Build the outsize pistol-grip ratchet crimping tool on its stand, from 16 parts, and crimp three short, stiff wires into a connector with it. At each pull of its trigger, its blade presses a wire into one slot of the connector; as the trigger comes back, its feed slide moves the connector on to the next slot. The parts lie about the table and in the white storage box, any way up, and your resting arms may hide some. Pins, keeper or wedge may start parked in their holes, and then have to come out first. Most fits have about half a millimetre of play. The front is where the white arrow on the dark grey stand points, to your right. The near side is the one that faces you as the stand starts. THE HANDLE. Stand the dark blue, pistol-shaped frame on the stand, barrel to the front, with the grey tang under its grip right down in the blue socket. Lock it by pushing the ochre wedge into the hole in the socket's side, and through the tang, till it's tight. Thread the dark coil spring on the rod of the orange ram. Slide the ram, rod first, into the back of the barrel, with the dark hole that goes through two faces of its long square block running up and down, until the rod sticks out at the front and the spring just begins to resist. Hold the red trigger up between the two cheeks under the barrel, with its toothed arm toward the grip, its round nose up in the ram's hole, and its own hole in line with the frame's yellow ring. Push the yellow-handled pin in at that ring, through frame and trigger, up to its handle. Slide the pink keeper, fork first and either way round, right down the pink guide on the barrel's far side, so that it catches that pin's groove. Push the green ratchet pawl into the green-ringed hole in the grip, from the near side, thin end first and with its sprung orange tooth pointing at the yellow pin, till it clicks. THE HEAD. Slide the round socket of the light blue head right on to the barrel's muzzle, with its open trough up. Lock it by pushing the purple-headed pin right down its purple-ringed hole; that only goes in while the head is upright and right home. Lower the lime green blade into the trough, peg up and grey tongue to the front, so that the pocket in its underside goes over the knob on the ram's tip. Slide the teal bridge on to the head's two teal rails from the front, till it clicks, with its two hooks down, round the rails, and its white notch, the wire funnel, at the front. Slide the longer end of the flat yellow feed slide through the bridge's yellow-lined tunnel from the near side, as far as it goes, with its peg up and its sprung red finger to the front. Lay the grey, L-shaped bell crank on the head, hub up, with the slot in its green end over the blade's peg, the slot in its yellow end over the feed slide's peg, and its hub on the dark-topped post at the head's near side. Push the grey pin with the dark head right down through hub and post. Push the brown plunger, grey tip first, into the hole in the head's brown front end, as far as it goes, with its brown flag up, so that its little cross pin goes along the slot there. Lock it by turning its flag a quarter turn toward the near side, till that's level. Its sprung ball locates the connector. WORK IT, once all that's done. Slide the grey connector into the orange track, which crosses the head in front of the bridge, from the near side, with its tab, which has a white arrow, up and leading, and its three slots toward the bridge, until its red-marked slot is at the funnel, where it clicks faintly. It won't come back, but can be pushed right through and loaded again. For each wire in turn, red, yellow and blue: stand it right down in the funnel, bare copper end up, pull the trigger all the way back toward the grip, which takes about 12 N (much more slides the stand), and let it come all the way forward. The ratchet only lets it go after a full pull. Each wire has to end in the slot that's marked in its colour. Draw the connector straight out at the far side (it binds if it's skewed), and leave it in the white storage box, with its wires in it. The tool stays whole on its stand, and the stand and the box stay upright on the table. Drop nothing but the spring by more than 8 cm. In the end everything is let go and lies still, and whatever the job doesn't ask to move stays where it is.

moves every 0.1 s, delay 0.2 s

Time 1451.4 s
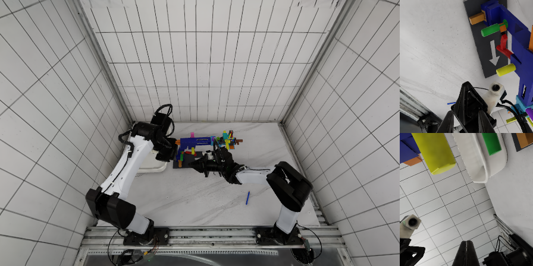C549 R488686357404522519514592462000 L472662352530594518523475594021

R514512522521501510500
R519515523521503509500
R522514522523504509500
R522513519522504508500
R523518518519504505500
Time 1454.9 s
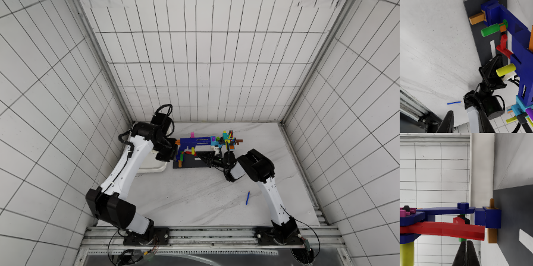C549 R497705385406498535498600501000 L472662352530594518523475594021

R498502502
R496502503
R494502504
R496503503
R497504501
R497505499
R497505499
R497505499
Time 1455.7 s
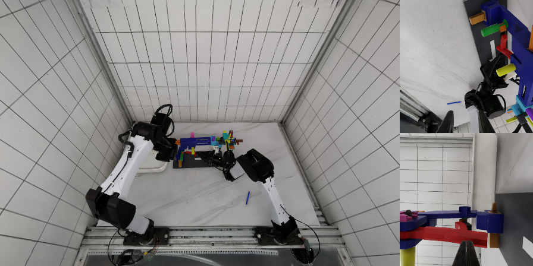C549 R497704386407497536498600502000 L472662352530594518523475594021

R497504499
R498503499
R499502499
hold
hold
hold
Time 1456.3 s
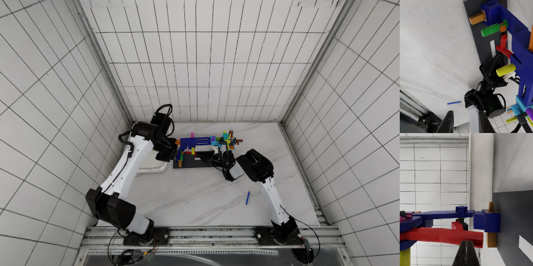C549 R496705386407499536499600501000 L472662352530594518523475594021

R498500500
R497500501
R493499500
R491498499
R490497498
R489497498
R487496497
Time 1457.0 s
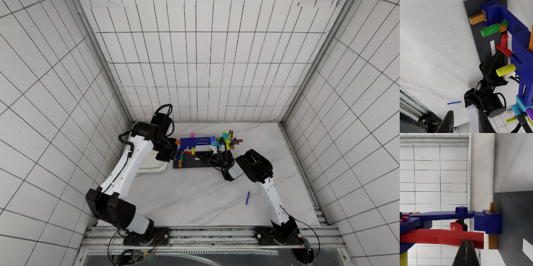C549 R494705386407498536499600501000 L472662352530594518523475594021

R484496496501499500500
R482495496
R481494496
R480493495
R480492495502498501500
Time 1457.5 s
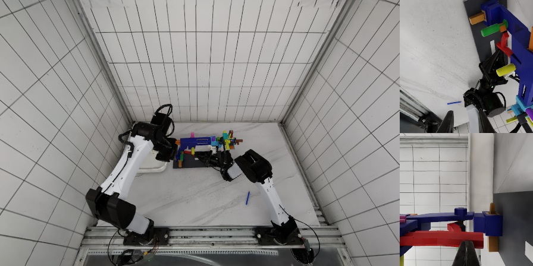C549 R492705386407499536499600500000 L472662352530594518523475594021

R479491494502497502500
R477490493503497502500
R475489492503497502500
R474487491503497502500
R472486490503497502500
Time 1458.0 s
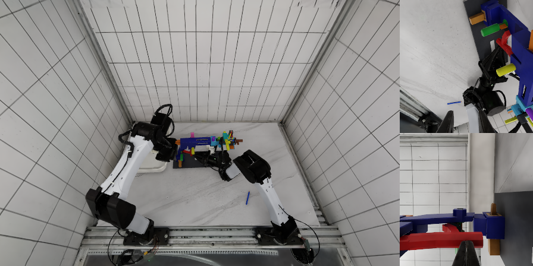C549 R489705386407499536499600500000 L472662352530594518523475594021

R471485490503496502500
R469484489503496502500
R468483488504495503500
R467481486504495503500
R466480485504495503500
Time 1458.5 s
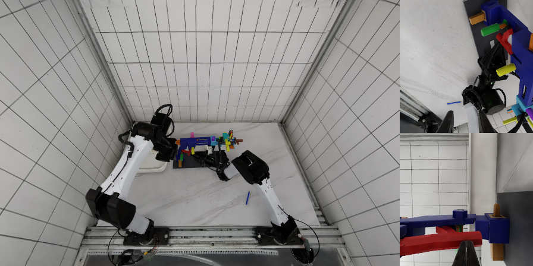C549 R486705385407498536499600500000 L472662352530594518523475594021

R469481485504495503500
R472482486504495503500
R475482486504495503500
R477483486504495503500
R478483486504495503500
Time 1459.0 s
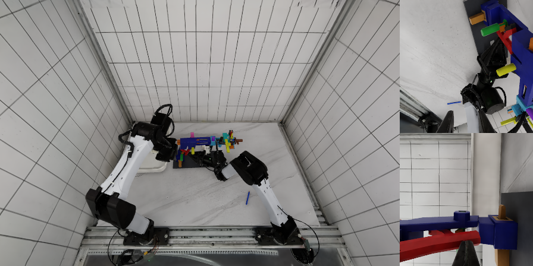C549 R483704385407498536498600501000 L472662352530594518523475594021

R479483486504494503500
R487487489503495502500
R495490492503495501500
R502494494502496501500
R510498498501498500500
R516498498
R522498498
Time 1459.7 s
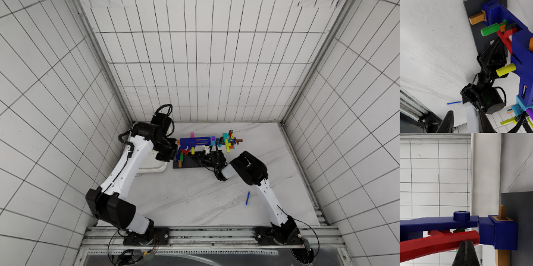C549 R483705385407498536499600500000 L472662352530594518523475594021

R524495499
R523492499503498501500
R517492498
R516493498
R515494499
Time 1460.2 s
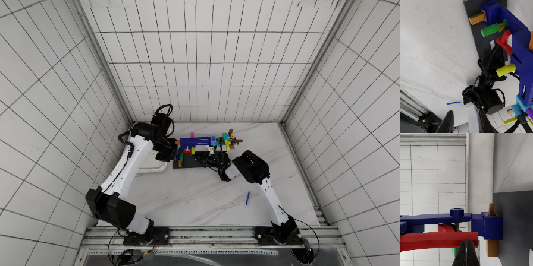C549 R491706386407498536499600501000 L472662352530594518523475594021

R515495498499499500500
R512495498
R511495497
R511496496
R511496495
